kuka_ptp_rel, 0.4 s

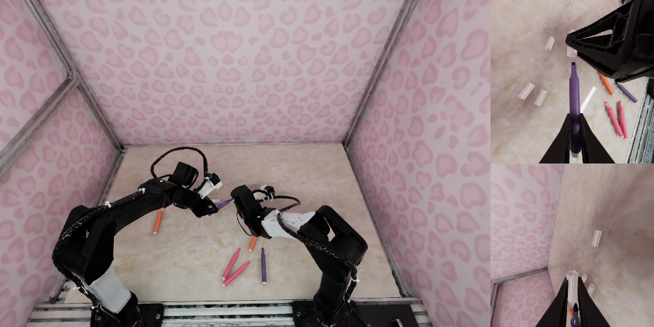R joints 42 101 51 16 23 95, 389 -41 102, 82 22 -52, -45 -31 -84, 14. L joints -26 100 67 -32 30 14, 323 55 103, 11 -61 -78, -75 -57 34, 14. Camera -114 -58 881, 64 0 -77, -2 -100 -1

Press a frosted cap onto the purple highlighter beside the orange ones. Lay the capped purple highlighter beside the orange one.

R: PTP_REL {A1 0.02, A2 -0.38, A3 -0.62, A4 0.22, A5 0.00, A6 0.01}
R: GRIP(0.0)
L: GRIP(0.0)
